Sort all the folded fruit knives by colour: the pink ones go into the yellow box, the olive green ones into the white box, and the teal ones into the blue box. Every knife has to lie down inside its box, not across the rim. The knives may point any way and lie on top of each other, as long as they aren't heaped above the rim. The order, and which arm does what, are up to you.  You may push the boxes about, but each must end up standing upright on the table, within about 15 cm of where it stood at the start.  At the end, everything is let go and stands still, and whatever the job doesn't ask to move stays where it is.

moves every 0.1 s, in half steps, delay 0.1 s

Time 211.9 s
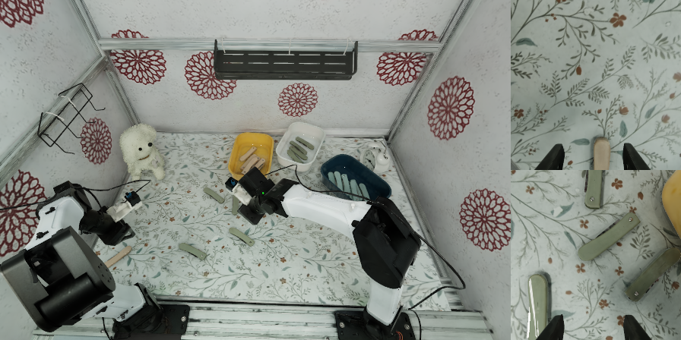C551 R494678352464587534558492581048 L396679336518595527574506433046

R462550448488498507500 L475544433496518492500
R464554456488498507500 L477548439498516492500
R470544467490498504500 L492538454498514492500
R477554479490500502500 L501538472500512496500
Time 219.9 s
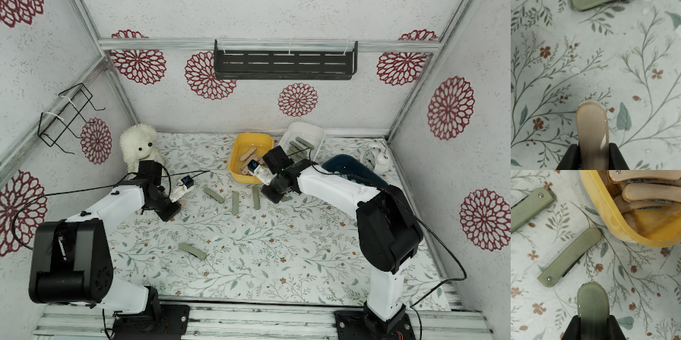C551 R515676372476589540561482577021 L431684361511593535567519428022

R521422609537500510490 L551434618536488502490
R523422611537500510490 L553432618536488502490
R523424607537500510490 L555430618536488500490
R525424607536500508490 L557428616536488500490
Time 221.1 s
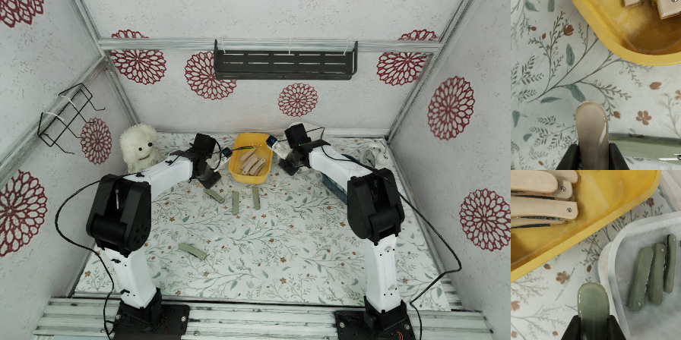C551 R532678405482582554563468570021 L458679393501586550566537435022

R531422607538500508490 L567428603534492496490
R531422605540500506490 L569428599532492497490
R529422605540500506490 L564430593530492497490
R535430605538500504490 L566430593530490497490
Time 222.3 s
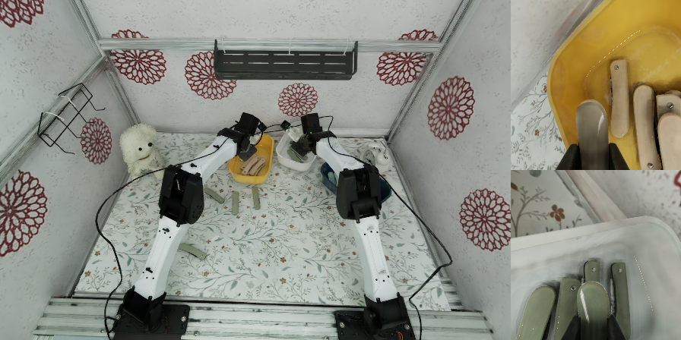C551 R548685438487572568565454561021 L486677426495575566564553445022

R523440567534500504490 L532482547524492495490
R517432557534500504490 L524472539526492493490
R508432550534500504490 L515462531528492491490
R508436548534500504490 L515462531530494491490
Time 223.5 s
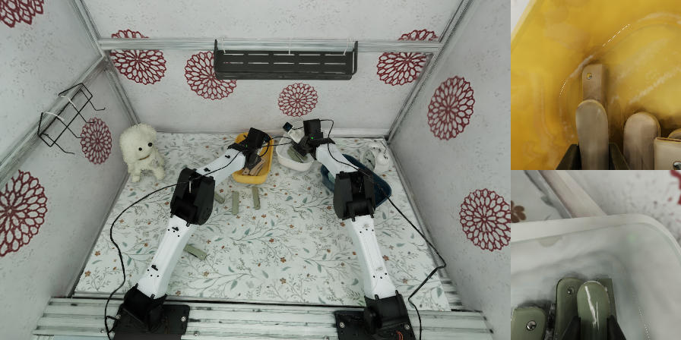C551 R551691447488564576564447555021 L488691430488570571563560451022

R517470521516502503490 L521462519515500487490
R517470519514502501490 L521462517513500487490
R517470519512502501490 L521462515511500487490
R517470517512502501490 L521462515511500487490
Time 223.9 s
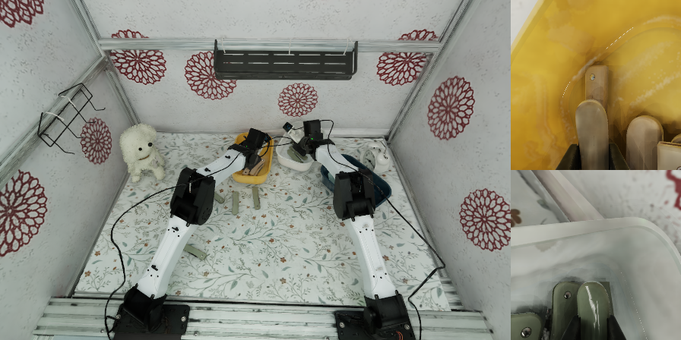C551 R551691448487562577565446554021 L488691430488568572564561453022

R517468517512502501490 L521462515511500487490
R515470517512502501490 L521464515512500489490
R513470515510502502490 L519464515512502489490
R505466514512500501490 L517466515512502491490
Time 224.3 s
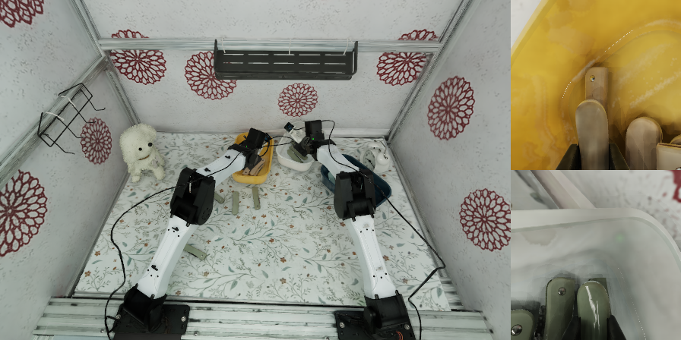C551 R553692448488562577565446553021 L489691430489568572565560453022

R495466512510498502490 L513468513510500494490
R490468510510498502490 L506472510508500496490
R490472506508498502490 L500476508506498498490
R492476504506498502490 L496488504
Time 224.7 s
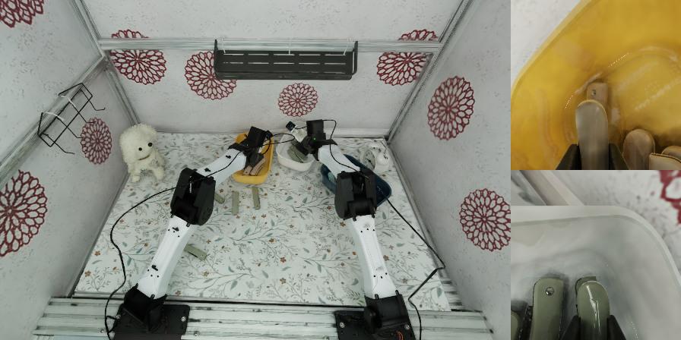C551 R554691449489560579565445552021 L491689432493566574567559454022

R494480502 L494490502
R496484500 L494490502
R498484500 L494492500
R498484500 L494494500
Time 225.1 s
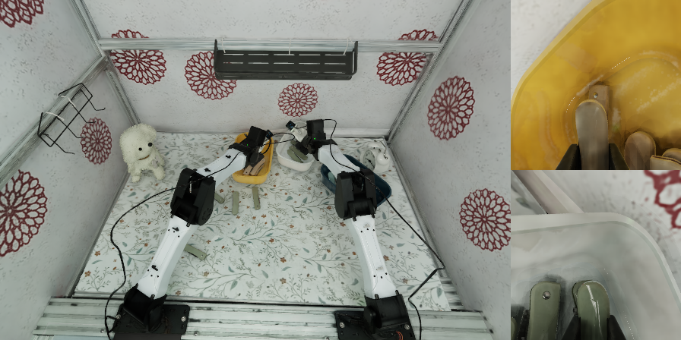C551 R554690450488559580565444551021 L492688432493566575567559455022

R498484500 L494494500
R498484500 L494494500
R500486500 L496494500
R500486500 L496494500
R500486500 L498494500
R500486500 L498494500
R500486500 L500494500
R500488500 L500496500
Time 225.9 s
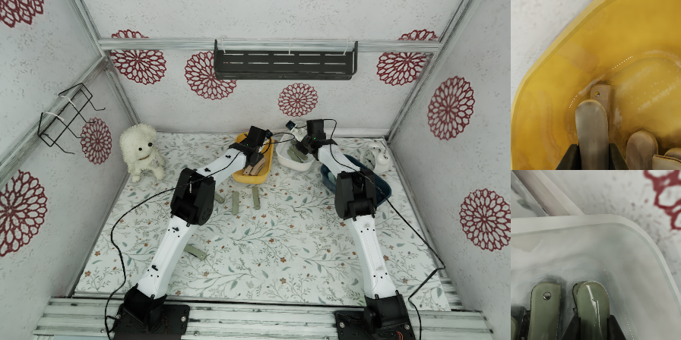C551 R553690450488559580565444551021 L491688432492566575567559455022

R500494500
hold
R500506500
R500506500
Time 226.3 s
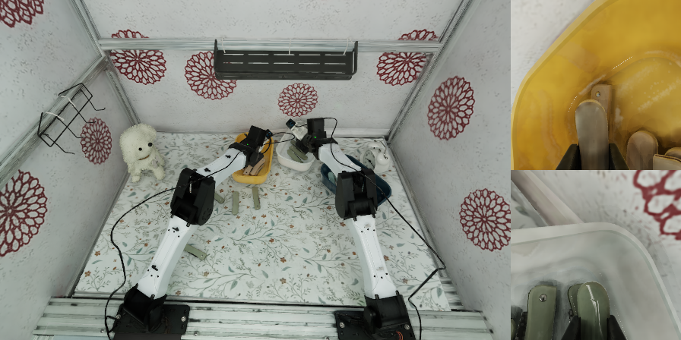C551 R553688450488558581566444550021 L491688432492566575567559455022

R500506500
R502506500
R500506500
R500508498
R500508500
R502508500
R502508500
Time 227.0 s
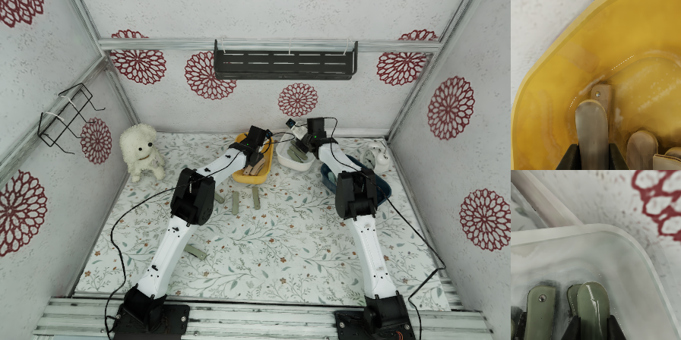C551 R553687450488558581566444550021 L491688432492566575567559455022

R500510498
R500510498
R500512498
R500510498498500500528 L500498500500502500524
R500510498498500500528 L500498500500502500524
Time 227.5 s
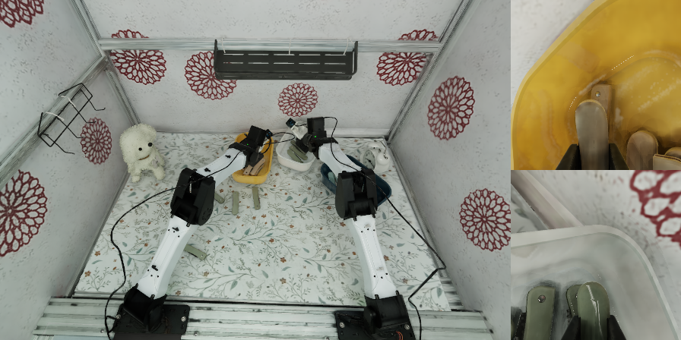C551 R553687450488558581566444550023 L491688432492566575567559455024

R502494492498500500523 L500486494500502500520
R499480484 L501480488
R495456468494504504500 L497472478
R488420460494506508500 L491470468494500500500
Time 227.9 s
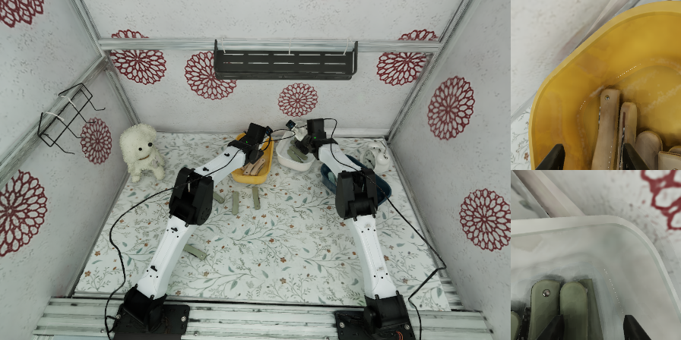C551 R554689449488560579565445552048 L491682432493564577568560457045

R482404451495512512500 L484474457490498498500
R469408441493514516500 L482480451488498497500
R459432432489516517500 L477492445486498495500
R455456428485516517500 L473500443484498495500
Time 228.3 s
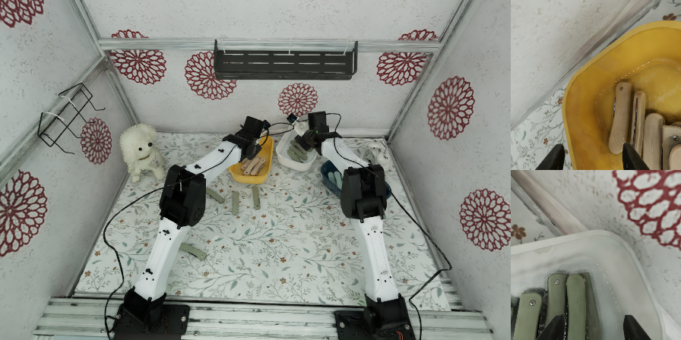C551 R552678443487561578569449551048 L489673428493564577569559458045

R457474426483520515500 L469510441484500493500
R461480424481522515500 L467514441484500493500
R463480424483522515500 L465518442484500491500
R463476424485522515500 L462514448487498489500
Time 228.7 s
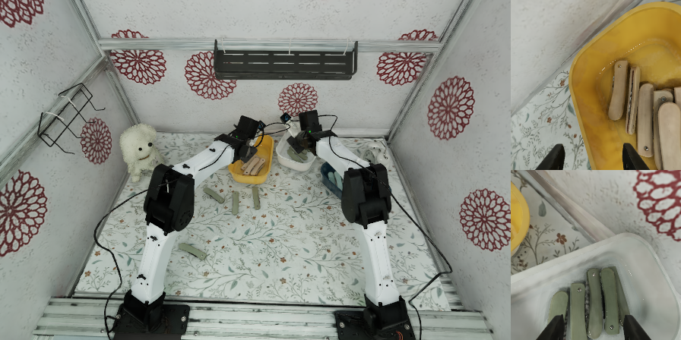C551 R542672431486567573576459551048 L484667418494568573571555455045

R463478424487524515500 L458516450487498489500
R461478426487524513500 L460516450487498489500
R459484426485524513500 L462518452489498488500
R459488426485526513500 L462520450489498488500
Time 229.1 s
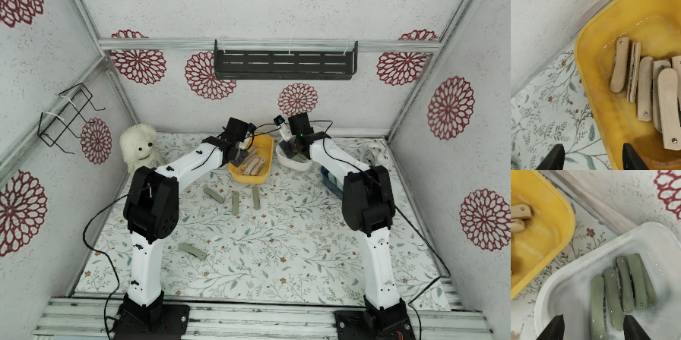C551 R533670420487571569582468548048 L477665410496571571574550454045

R462492422485526513500 L462522450489498488500
R464496422484526511500 L460522452487498489500
R466496421484526511500 L460522452487498489500
R465496426486528511500 L460524450488498491500
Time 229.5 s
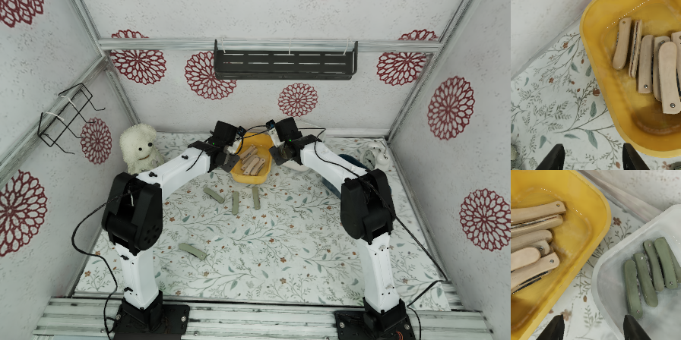C551 R524669408487575565587477544048 L470663402498573568577545455045

R467500423484528509500 L460530448488498491500
R467502423484528509500 L462530448488498491500
R469508423484528509500 L462530448485498489500
R471512423486528509500 L462530448485500489500
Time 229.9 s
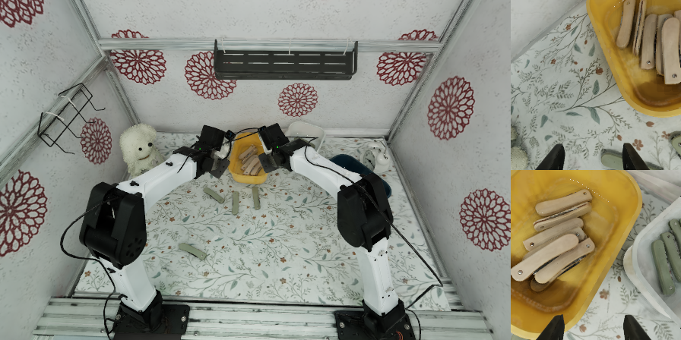C551 R515669398488579560591485538048 L463662394499575566579541455045

R471518425486528507500 L460530446485500489500
R471522427486528507500 L459534444484500491500
R473530433486530507500 L459536442484500491500
R479540437486530507500 L461538440482500491500
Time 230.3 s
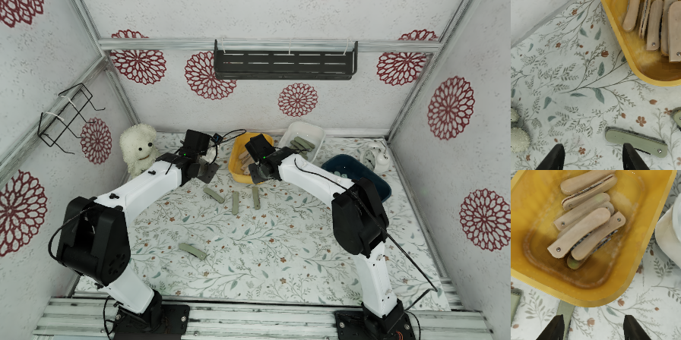C551 R506673387489583555595493530048 L455661387501576566582536457045

R486556447486530505500 L461540438480500493500
R492568454486530503500 L461540438480500493500
R498578466488528501500 L465542440480502493500
R505584476490524498500 L469544443480502493500
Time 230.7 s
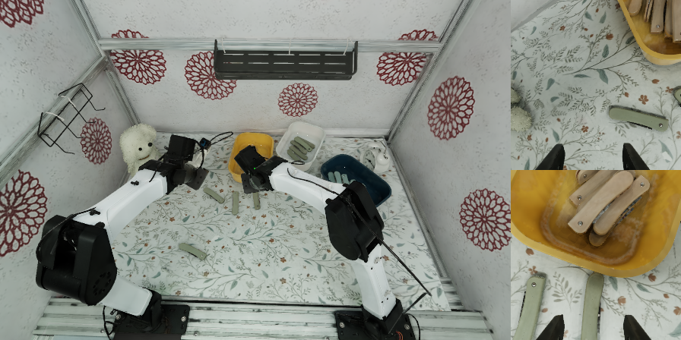C551 R501678378489585551598500521048 L448660379502577564585532458045

R507588484490520496500 L476544451480504495500
R510568492494516496500 L488544464482506497500
R508554498498512496500 L491544468484506497500
R508548498500508494500 L493544468484506499500
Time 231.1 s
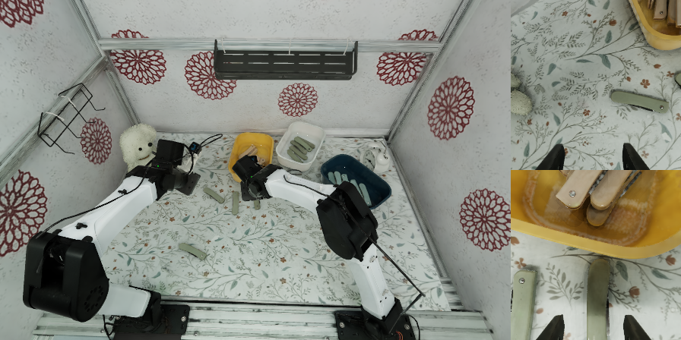C551 R500686376492588548599502513048 L443660374504578562587528459045

R508550498500506494500 L491542468484506499500
R508554496500504492500 L491538472486506499500
R510554496498504492500 L491540474486506499500
R510550496498504492500 L493542472484506499500
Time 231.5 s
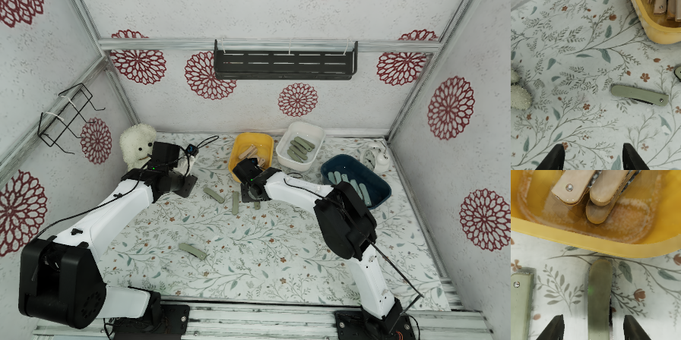C551 R500690376491587548599503512048 L441660372504579561587527459045

R510548496500504492500 L495542474484506499500
R510548494498504492500 L495540474484506499500
R510544494498504490500 L497540476486506501500
R510538496498504490500 L499540480486506501500
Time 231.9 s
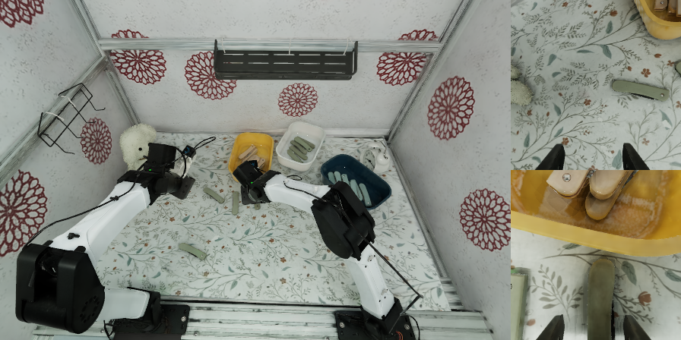C551 R500692376491587548599504512048 L440660370505579561587526459045

R512532495498504492500 L501542482486506501500
R512528495500504492500 L503542486486506501500
R512528495500504492500 L503542486486506501500
R512528493498504490500 L503542486486506499500
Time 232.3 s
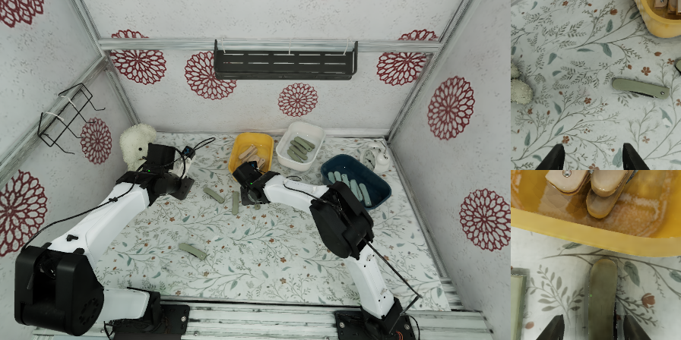C551 R500693376491587548599503512048 L439660370505579561587527458045

R512524495498504492500 L501536488488504499500
R510518496498504494500 L502528492490502500500
R508508498 L502520496492502500500
R508504498 L502512498
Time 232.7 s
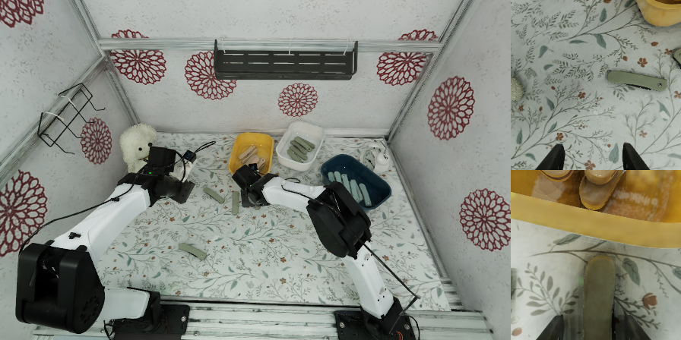C551 R500696375494587548599501511048 L440664368506582557586524456045

R506504496 L502504500
R504504496
R504504496
R504504496
R504504496
R504504496
R504504496
R504504496
R504504496
R504504498 L500496502
R504504498 L500496502
R504504498498498498460 L500496502
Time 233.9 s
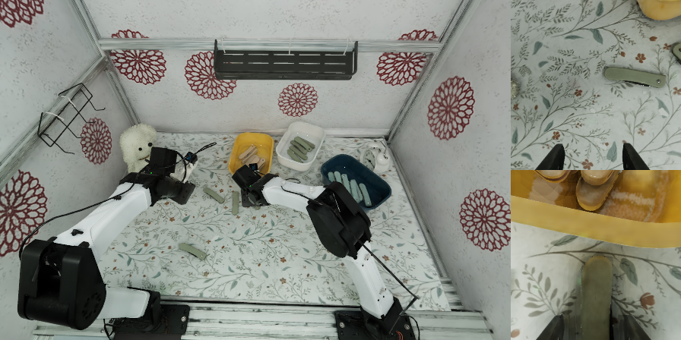C551 R501696375494587548599501510048 L440666368506583555586523455045

R504502496498498498460
R504502498498500498472
R504502498500500498480
R502486492500498498480 L500496502
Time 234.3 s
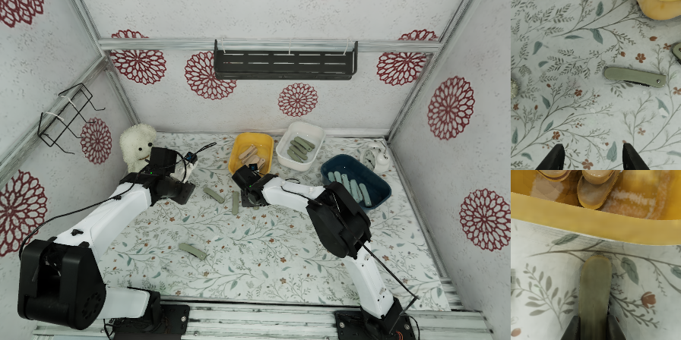C551 R500696375494587548599501510021 L440666368506583555586523455045

R501472486500498498480
R505446480502496498490
R507420472504492496490
R509394478506488498490
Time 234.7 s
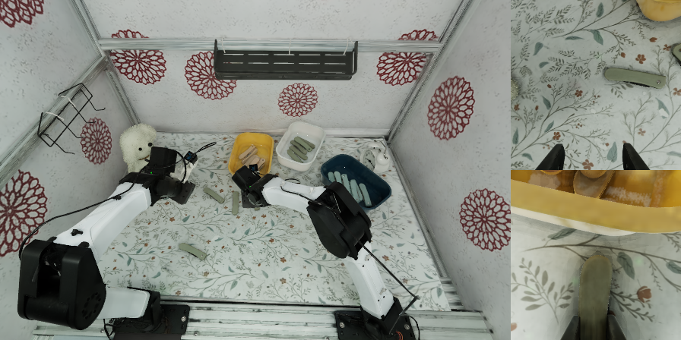C551 R502696373497588547599498511022 L440665368506583555586523455045

R508374494512484499490
R513366521516484503490
R520366541520482505490
R527380561520482505490
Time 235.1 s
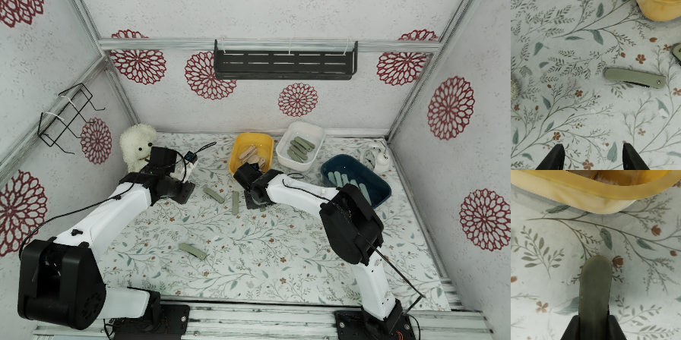C551 R506687369500590544598492518022 L440665368506583555586524455045

R533388575520482507490
R530398583520482507490
R526402583520478509490
R522410583522476509490
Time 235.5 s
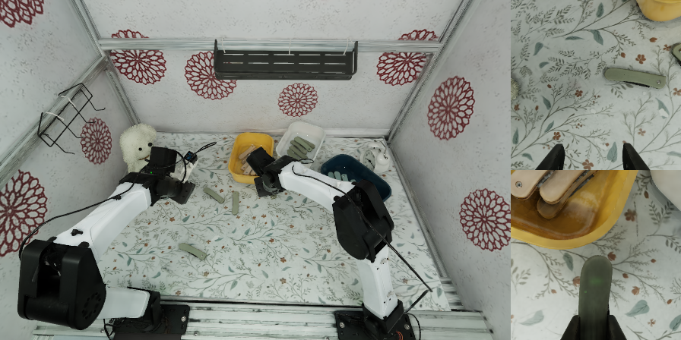C551 R516680378501589546596487523022 L440665368506583555586524455045

R522420585522476507490
R520426587522476507490
R516430593522476507490
R518444595520476507490
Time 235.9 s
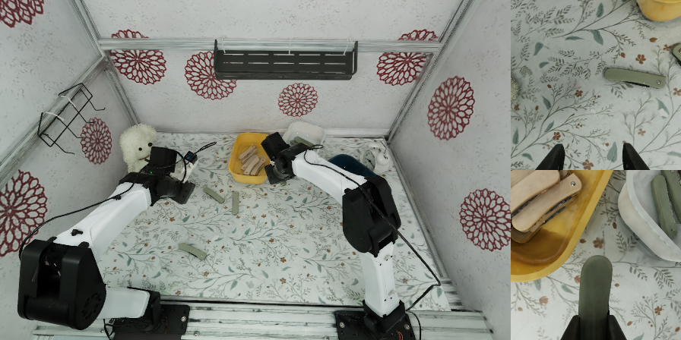C551 R524674388499587548594484530022 L440665368506583555586524455045

R520456595518476505490
R522462593518476503490
R522458595520476503490
R522456593522476503490
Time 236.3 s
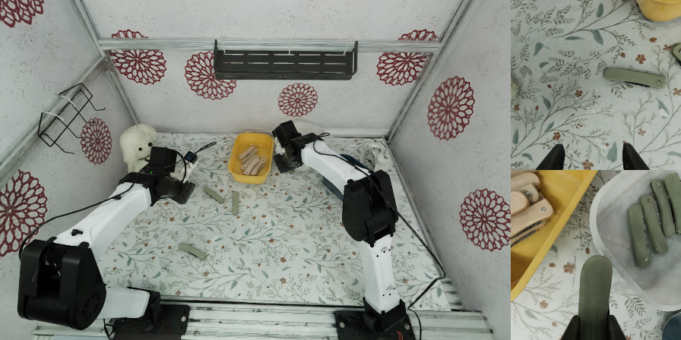C551 R532674400497587550591481537022 L440665368506583555586524455045

R522456593522476503490
R524462595522478503490
R524464595522478503490
R524470593520478501490
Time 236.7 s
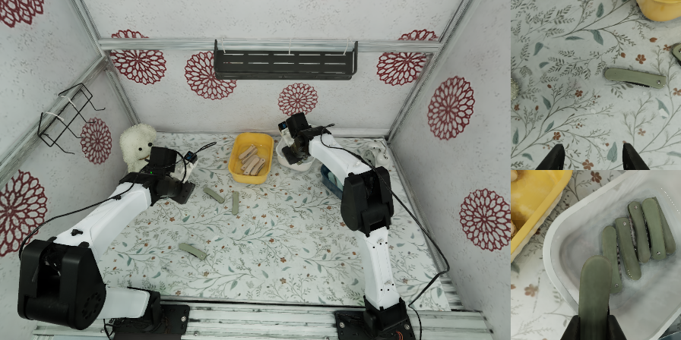C551 R539674411496585553587477543022 L440665368506583555586524455045

R526474591520476501490
R524482587520476501490
R524490581520476499490
R509480560518482501490
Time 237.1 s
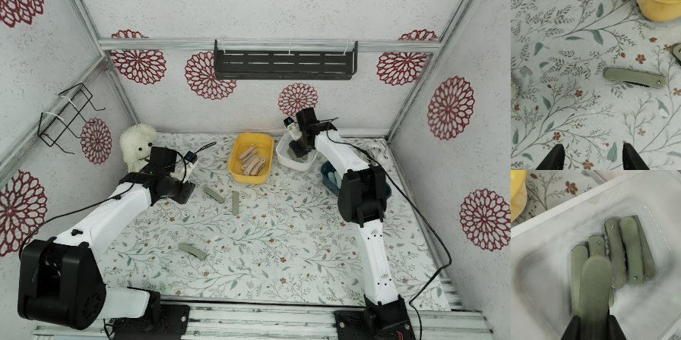C551 R547678423495584554583473549022 L440665368506583555586524455045

R502486554518482503490
R496486548520484503490
R496486552522484505490
R492476548522486507490
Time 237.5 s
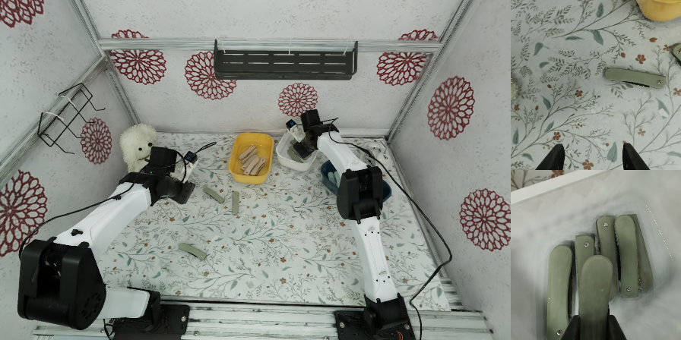C551 R550684427495584553579471554022 L440665368506583555586524455045

R494476546522490507490
R492472544524492507490
R488472543524492509490
R486478539522492509490
